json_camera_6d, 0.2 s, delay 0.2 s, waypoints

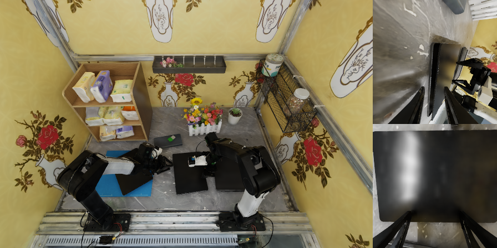R 83 246 906, -41 63 65, -14 -75 64, 88. L -91 234 911, 76 26 59, 60 -63 -50, 35. Camera 882, -1 -64 -77
{"right": {"position": [0.083, 0.246, 0.906], "rotation": [-0.899, -0.174, -0.402, -0.142, -0.753, 0.642], "gripper": 0.088}, "left": {"position": [-0.091, 0.234, 0.911], "rotation": [-0.245, -0.732, 0.635, 0.598, -0.630, -0.495], "gripper": 0.035}}

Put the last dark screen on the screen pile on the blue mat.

{"right": {"position": [0.083, 0.244, 0.906], "rotation": [-0.901, -0.181, -0.395, -0.130, -0.755, 0.643], "gripper": 0.089}, "left": {"position": [-0.087, 0.234, 0.908], "rotation": [-0.237, -0.737, 0.632, 0.592, -0.626, -0.507], "gripper": 0.035}}
